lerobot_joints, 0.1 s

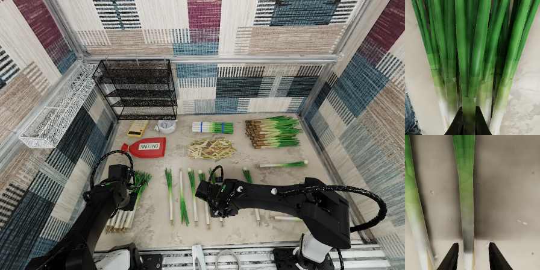R joints 62 104 66 -49 7 58, 175 -28 29, 12 -2 -99, 6 -100 3, 36. L joints 8 68 37 -45 -13 17, 212 372 55, 18 25 -95, -11 -96 -28, 13. Camera -45 51 798, 63 -1 -78, -4 -100 -1
{"right_j1.pos": 62.1, "right_j2.pos": 104.3, "right_j3.pos": 66.3, "right_j4.pos": -49.2, "right_j5.pos": 7.4, "right_j6.pos": 58.2, "right_grip.pos": 39, "left_j1.pos": 8.2, "left_j2.pos": 68.2, "left_j3.pos": 36.8, "left_j4.pos": -44.8, "left_j5.pos": -12.7, "left_j6.pos": 16.6, "left_grip.pos": 14}

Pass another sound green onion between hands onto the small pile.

{"right_j1.pos": 62.1, "right_j2.pos": 106.4, "right_j3.pos": 65.3, "right_j4.pos": -44.8, "right_j5.pos": 7.5, "right_j6.pos": 57.4, "right_grip.pos": 39, "left_j1.pos": 8.8, "left_j2.pos": 69.7, "left_j3.pos": 36.3, "left_j4.pos": -42.3, "left_j5.pos": -12.3, "left_j6.pos": 17.2, "left_grip.pos": 12}
